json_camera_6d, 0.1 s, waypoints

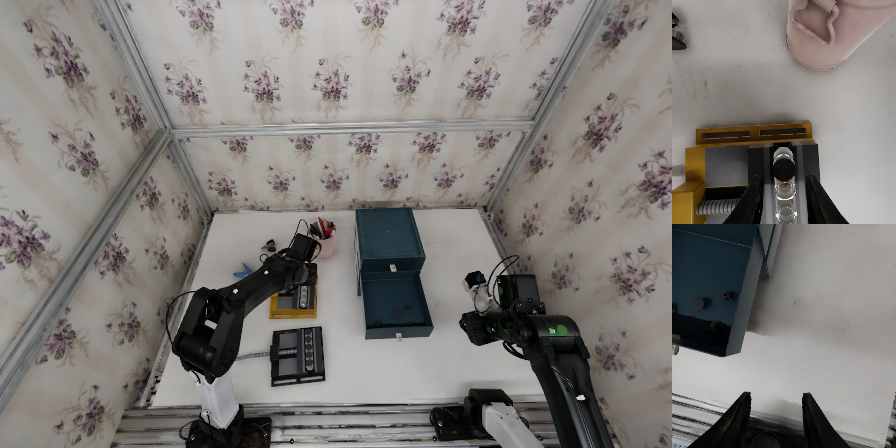R 326 236 727, -10 24 97, 97 -20 15, 39. L -103 164 960, 5 22 98, 100 1 -5, 29. Camera 904, -2 -66 -75
{"right": {"position": [0.326, 0.236, 0.727], "rotation": [-0.234, -0.949, 0.213, 0.967, -0.204, 0.153], "gripper": 0.039}, "left": {"position": [-0.103, 0.164, 0.960], "rotation": [0.022, -0.976, 0.215, 0.999, 0.012, -0.049], "gripper": 0.029}}

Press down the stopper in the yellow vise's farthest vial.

{"right": {"position": [0.327, 0.236, 0.727], "rotation": [-0.237, -0.948, 0.212, 0.965, -0.206, 0.161], "gripper": 0.041}, "left": {"position": [-0.103, 0.142, 0.946], "rotation": [-0.002, -0.989, 0.146, 0.998, -0.011, -0.063], "gripper": 0.000}}
